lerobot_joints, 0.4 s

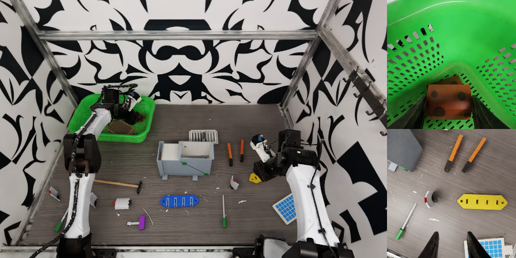R joints -10 69 63 -64 -14 -32, 261 -307 175, 38 17 -91, 42 -91 0, 32. L joints -1 152 134 -35 26 29, 638 219 42, 53 -43 -73, -62 -78 1, 53. Camera -108 -57 884, 62 -1 -79, -1 -100 1
{"right_j1.pos": -10.1, "right_j2.pos": 68.5, "right_j3.pos": 62.7, "right_j4.pos": -63.6, "right_j5.pos": -14.0, "right_j6.pos": -32.3, "right_grip.pos": 36, "left_j1.pos": -0.7, "left_j2.pos": 151.8, "left_j3.pos": 134.4, "left_j4.pos": -34.7, "left_j5.pos": 25.5, "left_j6.pos": 29.4, "left_grip.pos": 59}

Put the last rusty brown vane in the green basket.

{"right_j1.pos": -10.1, "right_j2.pos": 68.5, "right_j3.pos": 62.7, "right_j4.pos": -63.6, "right_j5.pos": -14.0, "right_j6.pos": -32.3, "right_grip.pos": 35, "left_j1.pos": -0.8, "left_j2.pos": 151.6, "left_j3.pos": 134.4, "left_j4.pos": -32.7, "left_j5.pos": 25.9, "left_j6.pos": 29.0, "left_grip.pos": 14}
